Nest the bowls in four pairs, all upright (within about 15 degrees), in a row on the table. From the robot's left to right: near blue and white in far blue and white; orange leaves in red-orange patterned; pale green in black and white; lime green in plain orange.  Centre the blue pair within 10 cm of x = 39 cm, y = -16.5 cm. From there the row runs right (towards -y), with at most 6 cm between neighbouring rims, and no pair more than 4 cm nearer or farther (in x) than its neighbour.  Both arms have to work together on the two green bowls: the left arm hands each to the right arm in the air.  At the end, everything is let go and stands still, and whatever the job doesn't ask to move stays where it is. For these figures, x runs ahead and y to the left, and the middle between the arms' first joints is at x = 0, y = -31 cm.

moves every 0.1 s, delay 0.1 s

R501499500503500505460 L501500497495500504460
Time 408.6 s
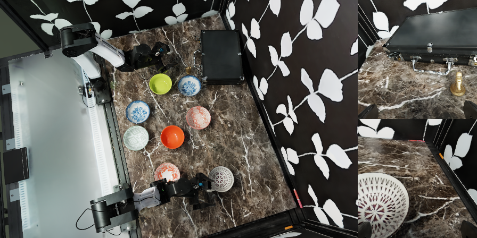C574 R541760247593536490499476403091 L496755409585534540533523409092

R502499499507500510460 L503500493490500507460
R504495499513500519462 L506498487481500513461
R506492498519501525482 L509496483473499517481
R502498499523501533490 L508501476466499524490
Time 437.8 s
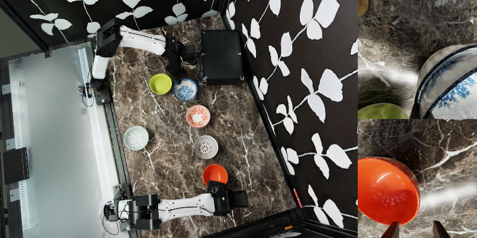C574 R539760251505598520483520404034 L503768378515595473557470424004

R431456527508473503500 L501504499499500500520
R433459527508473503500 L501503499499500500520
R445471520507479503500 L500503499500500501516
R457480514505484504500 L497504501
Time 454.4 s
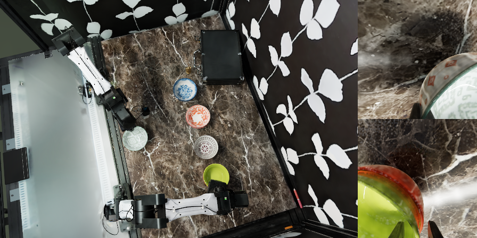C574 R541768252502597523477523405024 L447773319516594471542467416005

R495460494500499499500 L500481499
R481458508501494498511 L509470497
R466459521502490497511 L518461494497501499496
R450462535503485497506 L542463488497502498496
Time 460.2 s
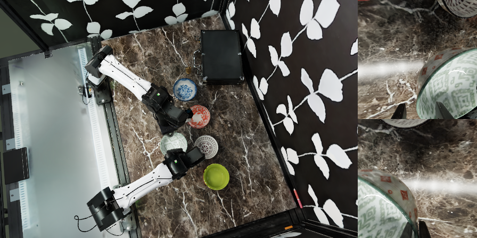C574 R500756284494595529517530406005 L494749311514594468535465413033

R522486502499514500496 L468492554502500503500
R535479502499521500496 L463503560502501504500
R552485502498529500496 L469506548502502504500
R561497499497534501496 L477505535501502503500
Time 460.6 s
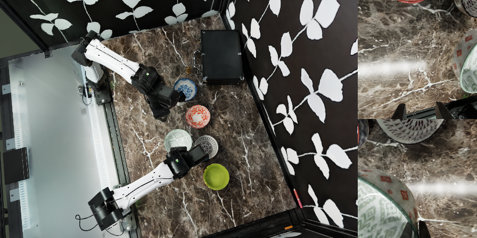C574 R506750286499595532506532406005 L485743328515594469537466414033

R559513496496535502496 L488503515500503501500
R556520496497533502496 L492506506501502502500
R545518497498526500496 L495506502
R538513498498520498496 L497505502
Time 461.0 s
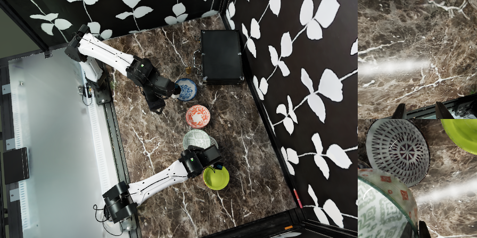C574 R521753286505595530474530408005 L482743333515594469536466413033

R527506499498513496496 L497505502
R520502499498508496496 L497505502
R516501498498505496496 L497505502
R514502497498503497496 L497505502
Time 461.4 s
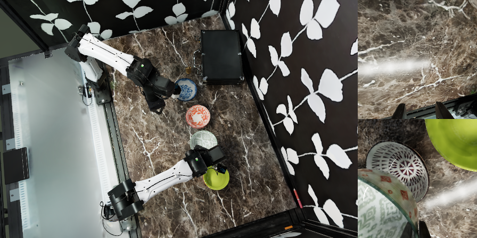C574 R525755286509595530463531412005 L481743334515594469535466413033

R513502497498502497496 L498504501
R513502497498501497496 L499502501
R512502497498501497496
R509502498
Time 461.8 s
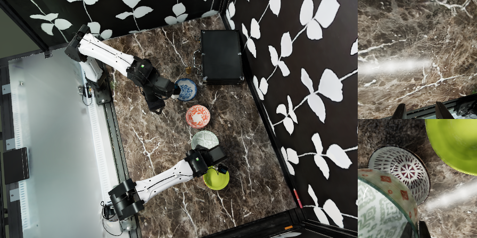C574 R528755286511595529462531413005 L481744334514594469536466413033

R504501499
hold
hold
hold
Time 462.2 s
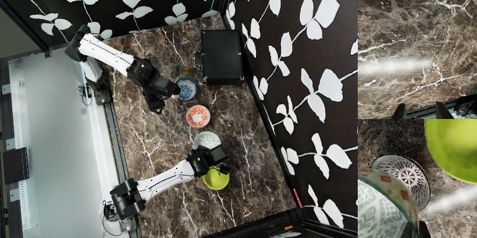C574 R529755286512595528462530413005 L481744334514594469536466413033

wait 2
R499507500500500501496
R499514501500500502496
R499527501501500504496
R497538501501500506496
R495539500501500506496
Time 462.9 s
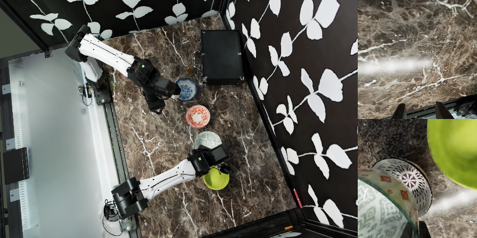C574 R530760286511596527462530413005 L481744334514594470536467413033

R494533500502500504496
R496518502
R497508502
R497504502
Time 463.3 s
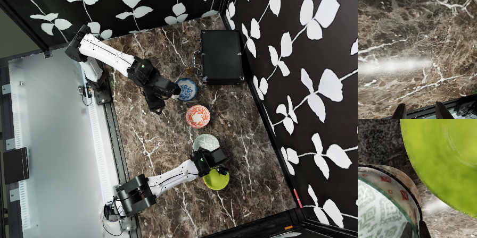C574 R530767286509596527461529413005 L481744334514594470536467413033

R495504501
R494504500
R494505500
R494504500501499502520
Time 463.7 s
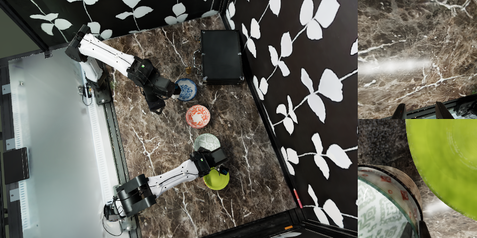C574 R530767286510595528461530413005 L481744334514594469536466413033

R495503500500499502520
R495502499499499502515
R495502497
R496502497
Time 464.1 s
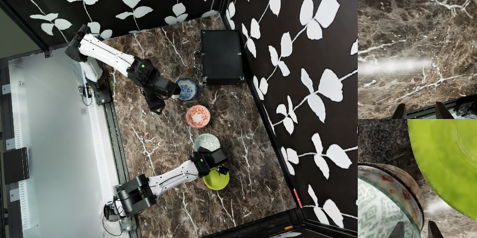C574 R530768287509595530461531413024 L481744334514594469536466413033

R496502497
R495495495
R496488493
R496474487499500499500
R497458482500500496500
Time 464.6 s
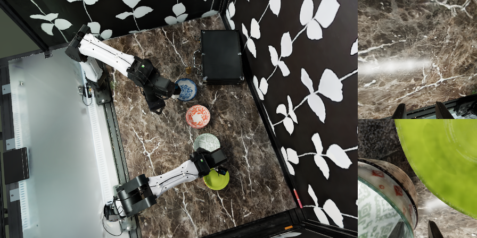C574 R527768285506596529461529413024 L481744334514594469536466413033

R497449474503499486510
R495448468504498479510
R492454464505496474506
R494459464504496472500
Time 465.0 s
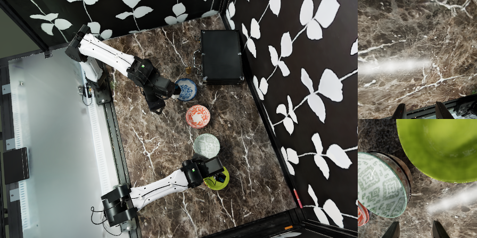C574 R523753275519593532465537414033 L481744334514594469536466413033

R501468474503496475500
R506474483502496479500
R510484494502496486500
R510491499501497491500
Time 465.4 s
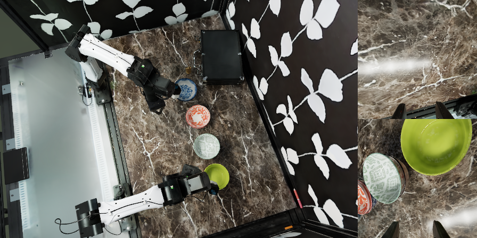C574 R522746267535587535475545414034 L481744334514594469536466413033

R508493502501498494500
R507493502501499495500
R506494502501499495500
R506494502502500496500
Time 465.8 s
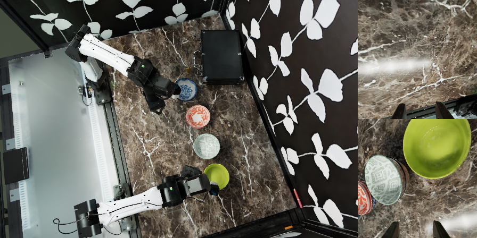C574 R522746267536586535477545414034 L481744334514594469536466413033

R505494502501500496500
R504495501501500497500
R502496500
R501498500
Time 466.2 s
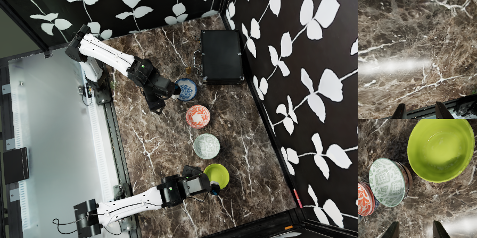C574 R524745268539585536479546414034 L481744334514594469536466413033

hold
hold
hold
hold
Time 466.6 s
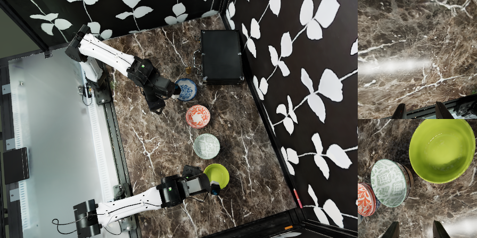C574 R524744268539584536479547414034 L481744334514594469536466413033

hold
hold
hold
hold
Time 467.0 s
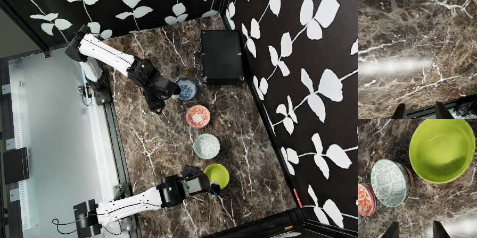C574 R524744268539584536479547414034 L481744334514594469536466413033

hold
hold
hold
hold
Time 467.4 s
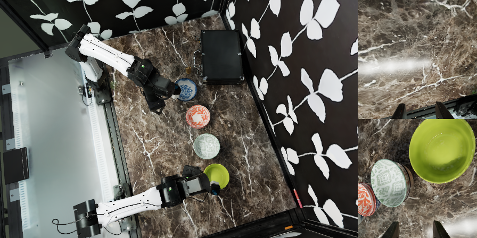C574 R524744268539584536479547414034 L481744334514594469536466413033

hold
hold
hold
hold
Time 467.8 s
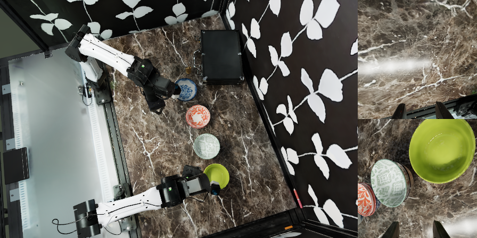C574 R524744268539584536479547414034 L481744334514594469536466413033

done
